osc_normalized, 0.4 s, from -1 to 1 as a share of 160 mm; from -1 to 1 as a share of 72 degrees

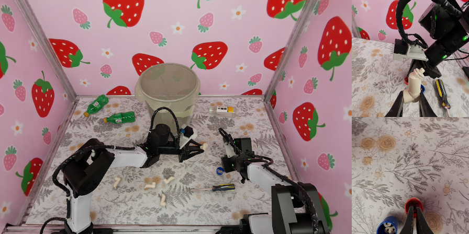R 296 -269 40, 54 14 -83, 26 -97 0, 7. L 294 -138 147, 7 -97 -21, -99 -9 11, 22. Camera -146 -43 875, 64 0 -76, -1 -100 -1

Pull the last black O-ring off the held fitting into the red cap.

[0.001, -0.003, 0.000, 0.000, 0.005, 0.000, 0.54, 0.000, 0.000, 0.000, 0.000, 0.000, 0.000, 0.75]
